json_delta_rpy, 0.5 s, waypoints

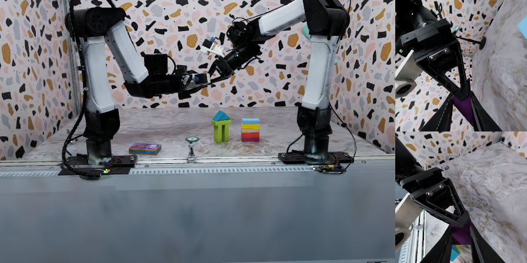R 268 -16 198, 8 78 -62, 95 -26 -19, 29. L 269 2 194, 52 -85 -1, -23 -13 -97, 29. Camera -866 68 347, 96 -4 -28, -4 -100 0

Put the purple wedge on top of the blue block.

{"right": {"position": {"x": -2.2, "y": 1.3, "z": 11.7}, "rotation": {"roll": -4.0, "pitch": -9.9, "yaw": 4.7}, "grip": 0.20}, "left": {"position": {"x": -1.0, "y": 4.1, "z": 13.1}, "rotation": {"roll": -4.6, "pitch": -9.7, "yaw": 5.0}, "grip": 0.00}}
